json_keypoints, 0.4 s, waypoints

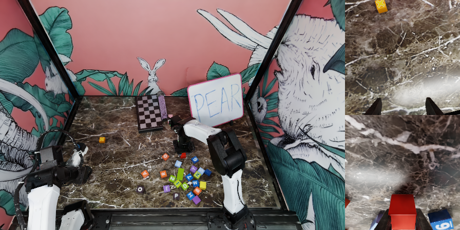R 315 -113 30, -3 -1 -100, 15 -99 1, 28. L 171 321 149, 47 -10 -88, -21 -98 0, 54. Camera -136 -36 910, 63 -2 -78, -1 -100 2
{"right": {"points": [318.2, -111.8, 150.2, 311.4, -89.5, 30.1, 318.5, -137.2, 30.5]}, "left": {"points": [114.2, 332.7, 253.7, 163.0, 284.9, 148.4, 178.7, 357.1, 148.7]}}

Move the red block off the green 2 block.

{"right": {"points": [319.7, -111.1, 149.3, 312.6, -78.3, 29.3, 322.3, -144.4, 29.3]}, "left": {"points": [114.2, 332.7, 253.7, 163.0, 284.8, 148.4, 178.7, 357.2, 148.7]}}
